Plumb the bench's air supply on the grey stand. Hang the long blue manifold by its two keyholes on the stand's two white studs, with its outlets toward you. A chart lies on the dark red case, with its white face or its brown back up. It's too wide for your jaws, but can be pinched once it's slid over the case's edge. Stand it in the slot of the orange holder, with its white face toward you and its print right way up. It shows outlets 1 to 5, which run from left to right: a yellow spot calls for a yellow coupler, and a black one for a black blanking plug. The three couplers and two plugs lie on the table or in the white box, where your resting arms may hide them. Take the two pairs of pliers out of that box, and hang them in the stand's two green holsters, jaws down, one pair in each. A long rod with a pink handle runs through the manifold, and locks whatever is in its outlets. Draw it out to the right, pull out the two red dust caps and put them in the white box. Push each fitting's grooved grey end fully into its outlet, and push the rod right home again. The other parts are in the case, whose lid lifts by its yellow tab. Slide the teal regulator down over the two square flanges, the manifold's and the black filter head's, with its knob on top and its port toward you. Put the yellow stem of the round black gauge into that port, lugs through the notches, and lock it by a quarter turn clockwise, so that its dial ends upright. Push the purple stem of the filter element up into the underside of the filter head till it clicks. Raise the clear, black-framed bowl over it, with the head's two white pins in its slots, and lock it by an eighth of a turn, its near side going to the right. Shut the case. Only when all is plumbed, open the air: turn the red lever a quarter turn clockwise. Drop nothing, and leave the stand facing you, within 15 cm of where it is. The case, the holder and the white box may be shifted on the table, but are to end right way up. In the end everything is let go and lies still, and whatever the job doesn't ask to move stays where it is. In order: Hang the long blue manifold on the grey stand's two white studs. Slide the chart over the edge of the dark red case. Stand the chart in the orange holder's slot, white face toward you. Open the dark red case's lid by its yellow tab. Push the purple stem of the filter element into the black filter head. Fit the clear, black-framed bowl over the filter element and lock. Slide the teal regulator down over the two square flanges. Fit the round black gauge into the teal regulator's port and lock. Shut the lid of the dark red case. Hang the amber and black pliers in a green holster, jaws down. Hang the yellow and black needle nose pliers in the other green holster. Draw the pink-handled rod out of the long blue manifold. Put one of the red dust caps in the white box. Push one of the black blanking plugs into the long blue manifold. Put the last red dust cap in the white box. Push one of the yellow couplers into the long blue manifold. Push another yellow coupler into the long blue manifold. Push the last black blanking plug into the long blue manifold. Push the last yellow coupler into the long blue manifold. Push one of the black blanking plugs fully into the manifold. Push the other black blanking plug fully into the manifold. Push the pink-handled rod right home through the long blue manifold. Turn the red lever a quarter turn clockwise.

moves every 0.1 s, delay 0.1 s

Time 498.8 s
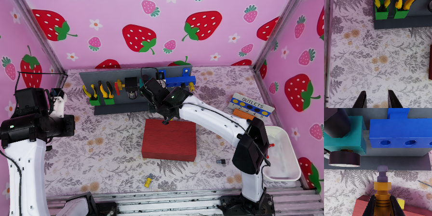C557 R498671374491574566599502511018 L420654334497587549600501504027

R501501506
R501502506
R502503505
R502503505
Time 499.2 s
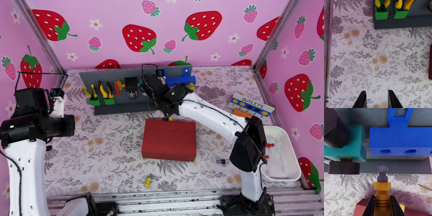C557 R498671377490574566599502512018 L420654334497587549600501504027

R502503505
R502503503
R502503500
R503503498
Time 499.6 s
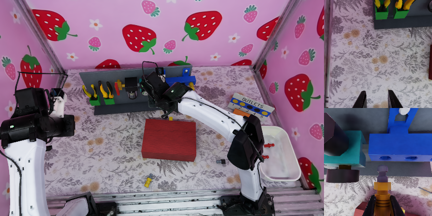C557 R498671379490574566599502512018 L420654334497587549600501504027

R502502497
R502502497
R502502498
R502502498
R501502499
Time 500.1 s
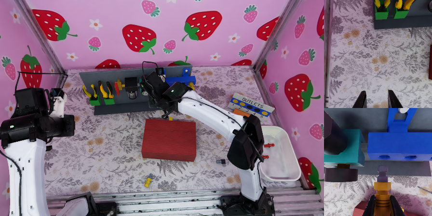C557 R498671378491575565599501512018 L420654334497587549600501504027

hold
hold
hold
hold
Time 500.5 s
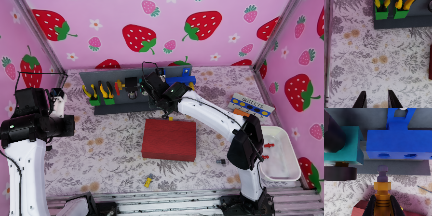C557 R498672378491576565599501512018 L420654334497587549600501504027

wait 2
R500500503
R500500506500501501490
R500500509
R500501508
R501501505
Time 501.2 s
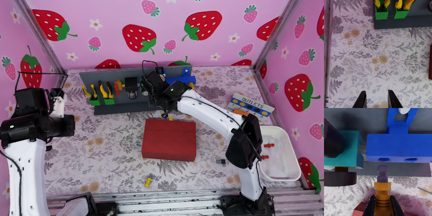C557 R498672380491575565599501512018 L420654334497587549600501504027

hold
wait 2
R500499502
R500499505500500501490
R500499507
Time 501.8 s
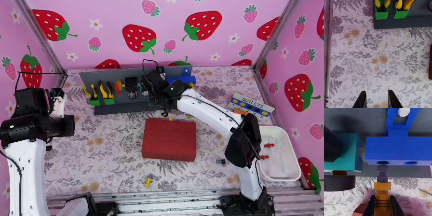C557 R498672381491575565599502512018 L420654334497587549600501504027

R500500508
R499500505
R499500502
hold
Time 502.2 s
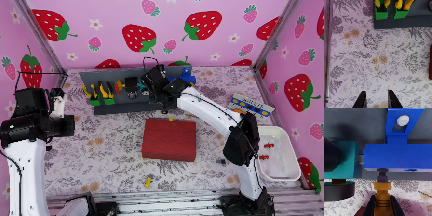C557 R498672383491575565599502511018 L420654334497587549600501504027

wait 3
R500500501
R500500502
R500500504
R499500506
R499500508
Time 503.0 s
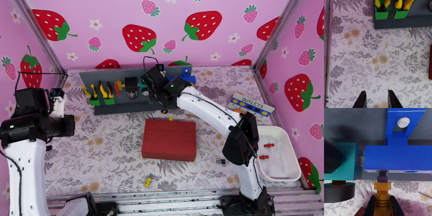C557 R498672384491575565599502512018 L420654334497587549600501504027

R499500508
R499500508
R499500507
R500501505
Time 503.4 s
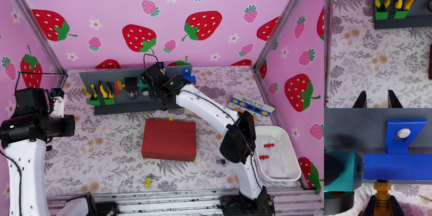C557 R498672387491575565599502511018 L420654334497587549600501504027

R500500504
R500500504
R500500503
R499500503
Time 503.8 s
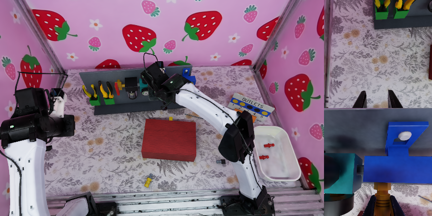C557 R498672387491576564599502512018 L420654334497587549600501504027

R499500503
R499500504
R499500503
R499501503
R499500503
R499500503
R499500503
R499500503
R499500503
R499501503
R499500503500500501514
R499500503500500501509
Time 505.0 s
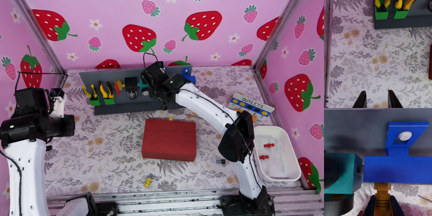C557 R498672387491576564599502512019 L420654334497587549600501504027

R499500503500500501508
R501499496
R499496491
R500496492
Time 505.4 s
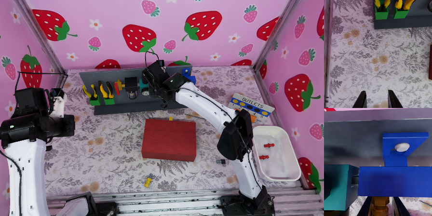C557 R498673390491575565599503511027 L420654334497587549600501504027

R501496492
R501496492
R501496493
R501495495
R501494497
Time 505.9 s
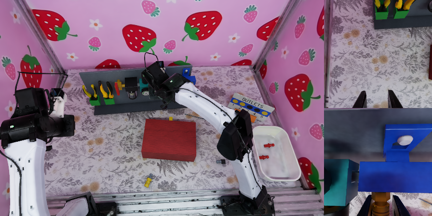C557 R498674389491577564599502511027 L420654334497587549600501504027

R501494499
R501493500
R501493500
R500495500
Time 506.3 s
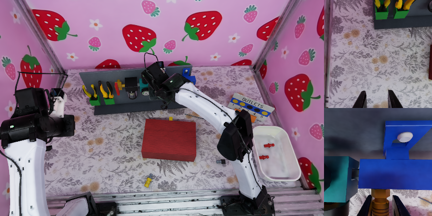C557 R498673388491577564599502511027 L420654334497587549600501504027

R500497500
hold
R500502501
hold
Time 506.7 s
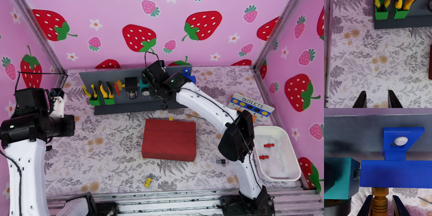C557 R498672388491576564599502511027 L420654334497587549600501504027

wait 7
R499499498
R499497496
R501493491
R502488486500498499500
R508485480500496498500
R513484476499494497500
R523492474497489496500
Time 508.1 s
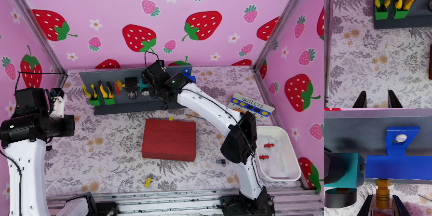C557 R499667384489575565599503514027 L420654334497587549600501504027

R528500474496483495500
R534508471496476493500
R535508472497472494500
R537508471497467494500
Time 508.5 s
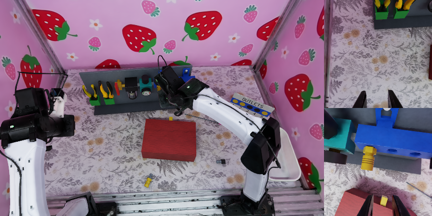C557 R511668373483580557595498531027 L420654334497587549600501504027

R537508468497463495500
R538511465497459495500
R539515462496457494500
R538518460496456493500
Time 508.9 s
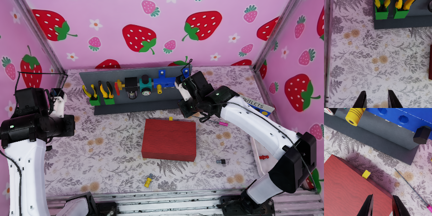C557 R527670363471583547581495559027 L420654334497587549600501504027

R538522457494455493500
R539527452493454492505
R541530449492454492505
R541532447491455493507
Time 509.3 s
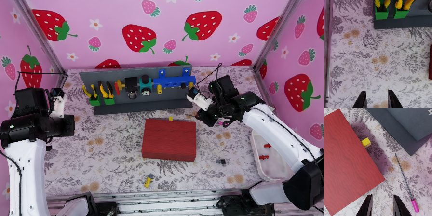C557 R542675354463587532553492584032 L420654334497587549600501504027

R541532445490456494505
R541533444490459495500
R541533443491461496500
R540533443492466498500
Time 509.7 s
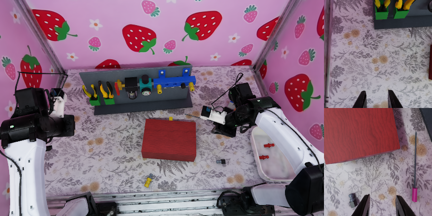C557 R558684342463592514521494597036 L420654334497587549600501504027

R540532444492471499500
R537532446493478501500
R534532448494484502500
R519534458495488503500
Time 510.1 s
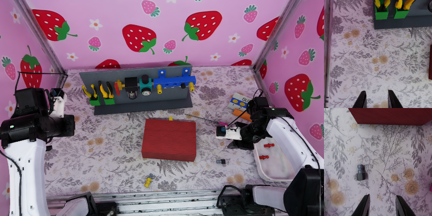C557 R574694330466594505504496600036 L420654334497587549600501504027

R505534468495490504500
R494528480496492504500
R491521488497494504500
R492512491497497504500
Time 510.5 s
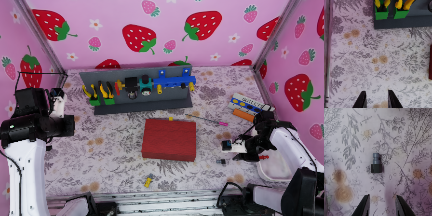C557 R576702325466594503498496600036 L420654334497587549600501504027

R492508491496497504500
R493506489494498504500
R492505487493498504500
R492505486493498504500
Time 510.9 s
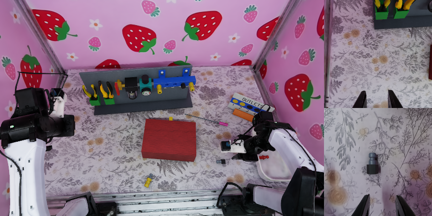C557 R576703326466594505497494600036 L420654334497587549600501504027

R493505485493498504500
R494504486493499504500
R495503489494499503500
R496501492496500502500
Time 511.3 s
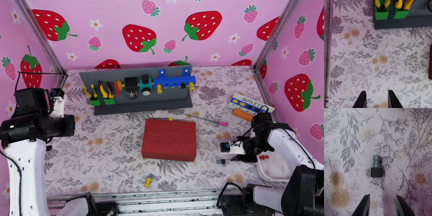C557 R575704324464593501496497600036 L420654334497587549600501504027

R498500495
R499499497
hold
hold
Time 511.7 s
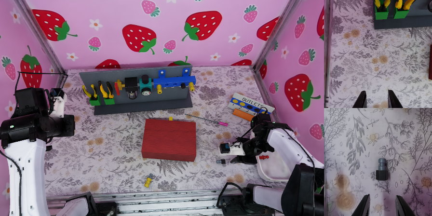C557 R574704322463593498496501600036 L420654334497587549600501504027

hold
hold
R497508501
R493516502
R494516502
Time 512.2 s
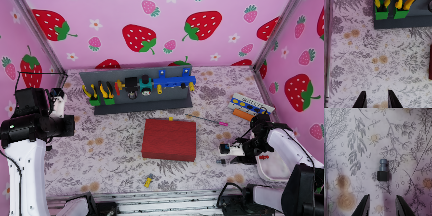C557 R573706321463593496494502600036 L420654334497587549600501504027

R495516506
R496515509503502500500
R495516508
R496513508
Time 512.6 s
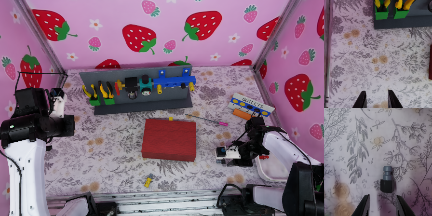C557 R571711320463593496494502600036 L420654334497587549600501504027

R497510509502502500500
R498510509502502500500
R497511507
R497511506
